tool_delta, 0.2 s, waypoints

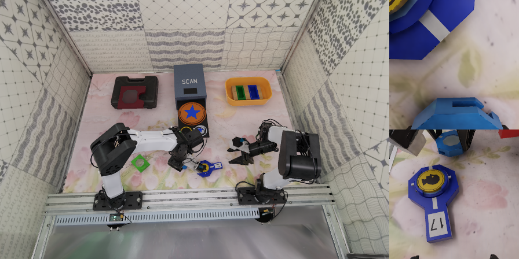R 166 876 357, -83 55 -7, -3 9 100, 51. L -58 923 344, 1 100 1, -52 2 -85, 64. Camera 941, 0 87 49, 100 0 0

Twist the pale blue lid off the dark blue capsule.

R503503479486493524501 L502501489500500501511
